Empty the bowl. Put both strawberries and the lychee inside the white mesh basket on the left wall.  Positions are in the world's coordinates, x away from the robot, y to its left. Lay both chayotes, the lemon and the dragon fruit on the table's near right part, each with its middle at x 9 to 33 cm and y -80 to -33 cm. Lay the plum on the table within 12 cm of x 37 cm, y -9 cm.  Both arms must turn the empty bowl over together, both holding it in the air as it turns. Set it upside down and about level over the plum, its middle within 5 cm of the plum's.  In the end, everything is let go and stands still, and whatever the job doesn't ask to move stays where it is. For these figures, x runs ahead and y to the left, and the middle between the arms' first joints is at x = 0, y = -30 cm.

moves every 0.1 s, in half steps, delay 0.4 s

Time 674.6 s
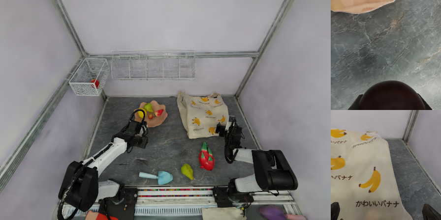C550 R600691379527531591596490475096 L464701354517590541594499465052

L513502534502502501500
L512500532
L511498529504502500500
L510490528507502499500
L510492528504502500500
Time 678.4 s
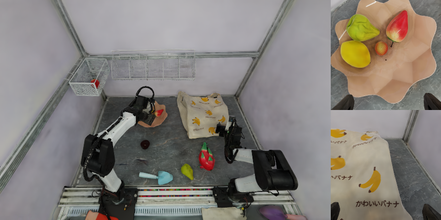C550 R600691379527531591596490475096 L470681392510582556586522453082

L482512562498506519500
L479516552497504516500
L479514532496502514500
L478512525495502511500
L480508522496500509500
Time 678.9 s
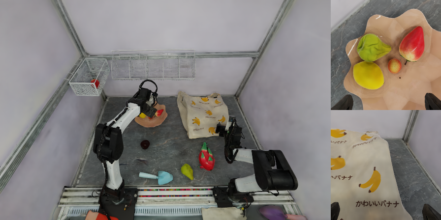C550 R600691379527531591596490475096 L470682407505582557581531449082

L480508522497500507500
L479512517497500507500
L481512514497500507500
L483512514498498506500
L482510516498498506500
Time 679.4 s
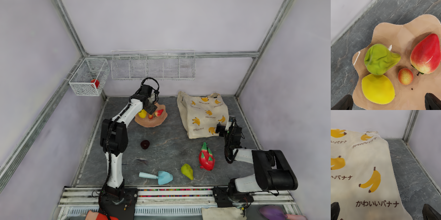C550 R600691379527531591596490475096 L470684413501582557577535447082

L483508514
L483506510
L481504503
L483504499
L483504499
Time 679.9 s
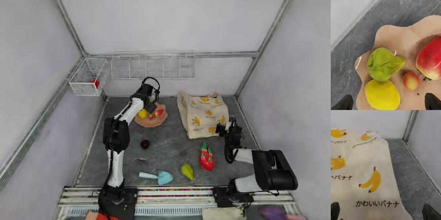C550 R600691379527531591596490475096 L469685417500582557575537446082

L483504499
L483504499
L487502501
L492502499
hold
hold
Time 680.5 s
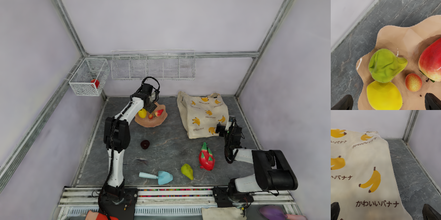C550 R600691379527531591596490475096 L468686418499583556575538446082

hold
L506502502497510512500
L507504503496520524500
L511506505494528534500
L511512500491530540500
L516514498491534542500
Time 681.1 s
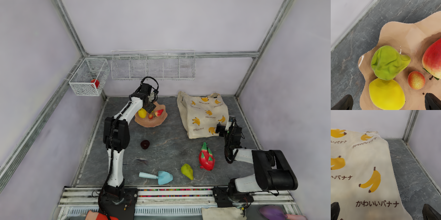C550 R600691379527531591596490475096 L467686417498583555575538446082

L516516498490536544500
L511516500488534543500
L507516503488534543500
L506520502487534545500
L506522501485534546500
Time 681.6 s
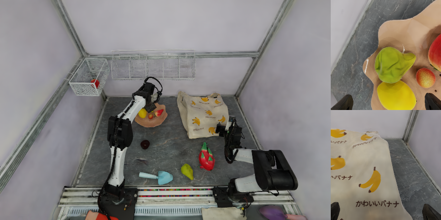C550 R600691379527531591596490475096 L468687420490584554558549435082

L507524503485534546500
L507526505485534546500
L493542510486522533500
L484552517488512523500
L485544513490504513500
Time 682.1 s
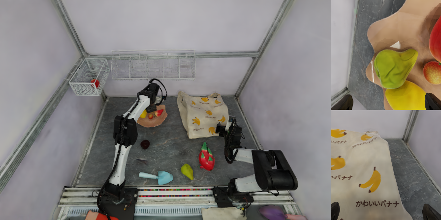C550 R600691379527531591596490475096 L469691422480583552530556422082

L485540513492500508500
L481532514496496505500
L480530515
L481530514497496503500
L488524508
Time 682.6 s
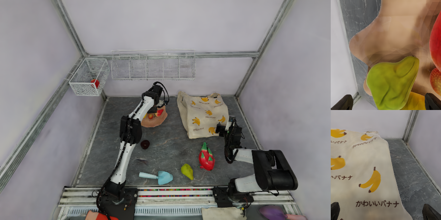C550 R600691379527531591596490475096 L470700426473583549511553416082

L491518507
L492516503
L491516505499498502500
L491520507
L491520507
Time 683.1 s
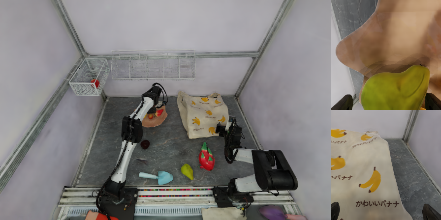C550 R600691379527531591596490475096 L467704429471583548512553416082

L492516508
L493510510
L496504509502498501495
L499502508503498499495
L498502504502498501494
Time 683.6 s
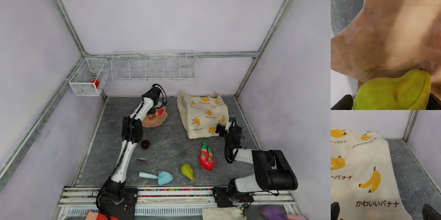C550 R600691379527531591596490475096 L466707429470584546512551415082

L496506498499498502494
L496506498499498502494
L494506498499498502494
L496506498499498502494
L496506498498498499494
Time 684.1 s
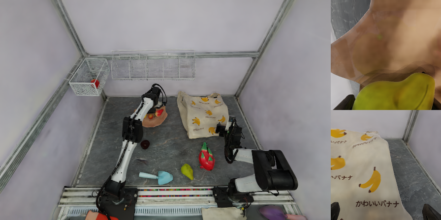C550 R600691379527531591596490475096 L466707431471583547513552416073

L496506498498498499494
L499504497498498499494
L499504497498498499494
L498502499500498500494
L498502499500498500494
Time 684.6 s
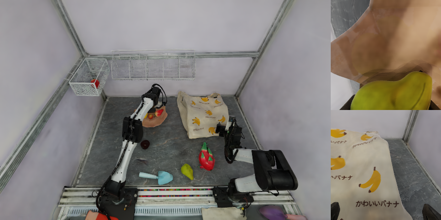C550 R600691379527531591596490475096 L466708431470583547513553416063

L499500497500500500495
L498500499500500500507
hold
hold
hold
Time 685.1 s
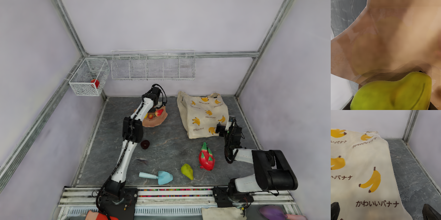C550 R600691379527531591596490475096 L465708431470583547513552416061

hold
hold
L501496498
L501494498
L501494498
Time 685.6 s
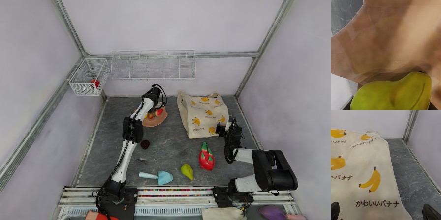C550 R600691379527531591596490475096 L465709431470583547513552416061

L502492496
L502492496
L501492498
L503492499
L503494499
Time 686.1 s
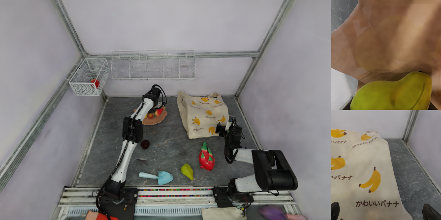C550 R600691379527531591596490475096 L465709431469583547513552416061

L503494499
L503494499
L503494499
L503494499
L502494501
L504496502
L504496502
L503496503
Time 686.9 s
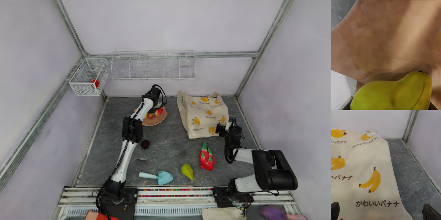C550 R600691379527531591596490475096 L465709430469583546513552416061

L503494503
L501496503
L503498503
L502498505
L502500505
L502498505
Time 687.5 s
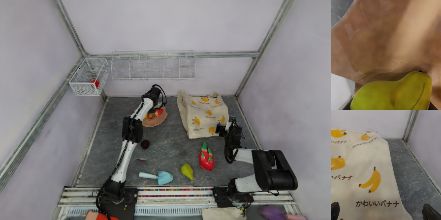C550 R600691379527531591596490475096 L465709430469583546513552415061

L506476501
L509454493505502498500
L515420485511504496500
L518396473512504497500
L542376464518504488500
L566370454523504482500
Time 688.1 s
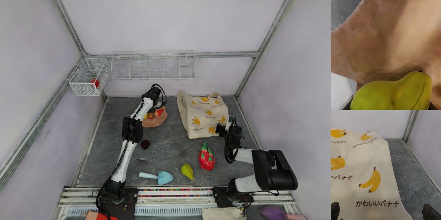C550 R600691379527531591596490475096 L465707430470583547513552416061

L581412444514502478500
L588452449509498474500
L585484454506494472500
L554510467501492478500
L553508464501490478500
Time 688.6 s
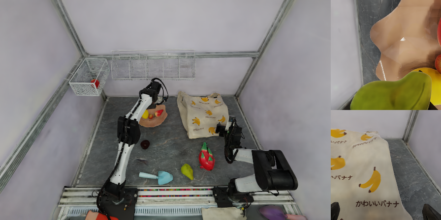C550 R600691379527531591596490475096 L470686423476581554514558419061

L560494463502488475500
L571484452504488471500
L559482465504492476500
L560488456502492475500
L559492454501490472500
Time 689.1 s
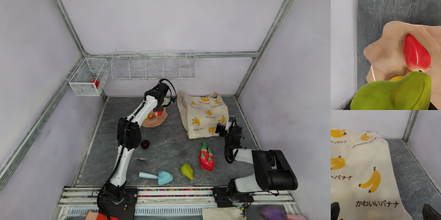C550 R600691379527531591596490475096 L484683414485583554520556420061

L564498443498488471500
L551494459500490476500
L556490457500490476500
L555492450499490473500
L559496439495488472500
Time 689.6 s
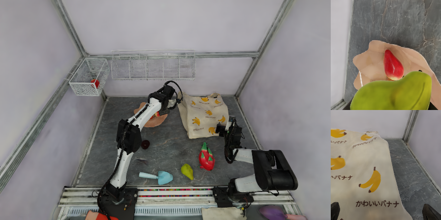C550 R600691379527531591596490475096 L495682404495585552531551420061

L549496452497490477500
L552494451495490476500
L548498445493488475500
L550500430491488474500
L543498447494490478500
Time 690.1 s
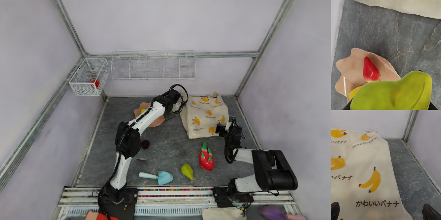C550 R600691379527531591596490475096 L505681394504587550539545419061

L544496445493490477500
L543498442491488476500
L545502426487486475500
L536502442491490481500
L538500438490490478500
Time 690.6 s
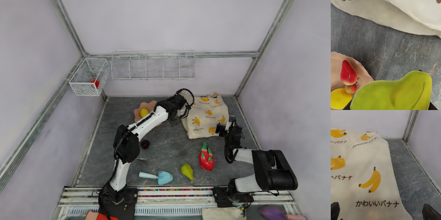C550 R600691379527531591596490475096 L514679382513588545547535419061

L536502437488488477500
L538506423484486478500
L532502442488490482500
L532504436486490481500
L526506431485488480500
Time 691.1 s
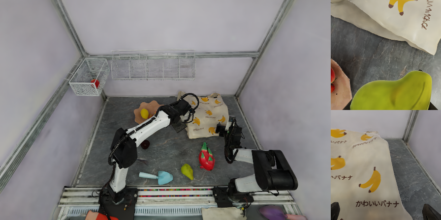C550 R600691379527531591596490475096 L520679370520590540553524419061

L527508418482486481500
L525506437487490485500
L526510435485488485500
L519520432480486487500
L517528416477486488500
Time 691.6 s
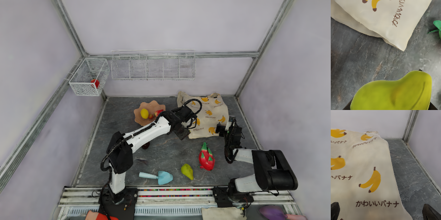C550 R600691379527531591596490475096 L525680355527591532559510420060

L517520435482490490500
L518540449482490496500
L517562466481490503500
L514584463478490510500
L510608472479492517500
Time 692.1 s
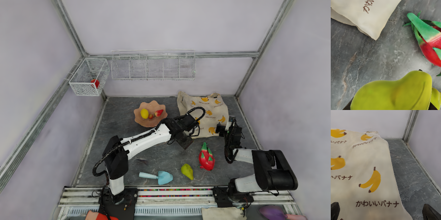C550 R600691379527531591596490475096 L528682341531592523563498422060

L509618480480494522500
L503614488483496523500
L501592494488496519500
L501574494489498515500
L502562496493498512500
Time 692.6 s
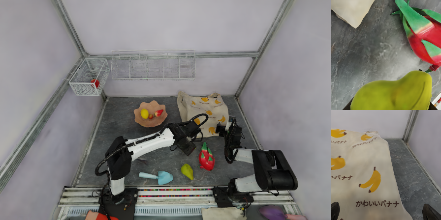C550 R600691379527531591596490475096 L531691336527595516567493426060

L502558496493498510500
L503554497493498510500
L503548497494498508500
L503540497495498507500
L503538497495498507500
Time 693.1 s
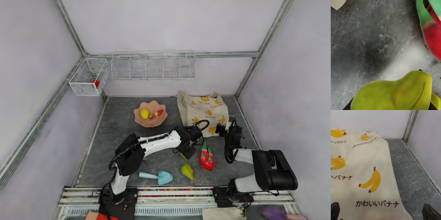C550 R600691379527531591596490475096 L530702335519598511568495426060

L503538497495498507500
L503542497494498508500
L503540497494498508500
L503534497495498507526
L502528496496498505526
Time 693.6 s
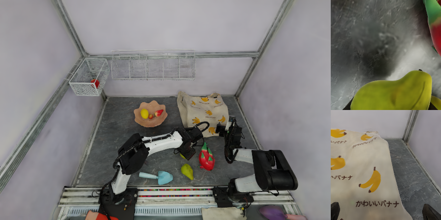C550 R600691379527531591596490475096 L530706335517598509568495427060

L500526496498498506515
L500526496498498506500
L500526496498498506500
L497524497498498506500
L499516497
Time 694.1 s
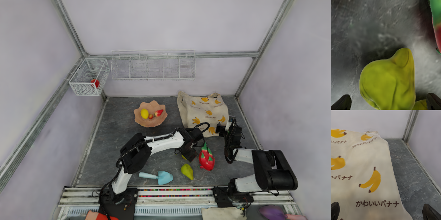C550 R600691379527531591596490475096 L531708336516598508568495427086

L499506497
hold
hold
hold
hold
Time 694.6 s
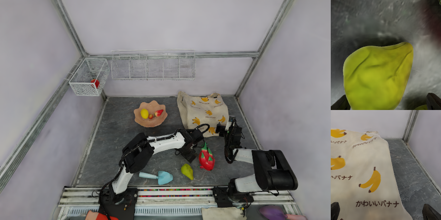C550 R600691379527531591596490475096 L531711335513599507569496427086

L496470500502500494500
L496440500507500488500
L492396503512500477500
L488358508518502469500
L483374534515502471500
L476414559511502481500
L469458580504502491500
L466480588502504496500
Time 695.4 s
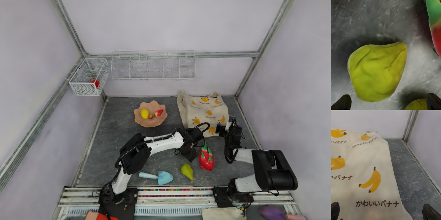C550 R600691379527531591596490475096 L531701335521597511568494427086

L470488583502508496500
L473496578499510497500
L480500550498512499500
L478496551499512497495
L473494556502512496495
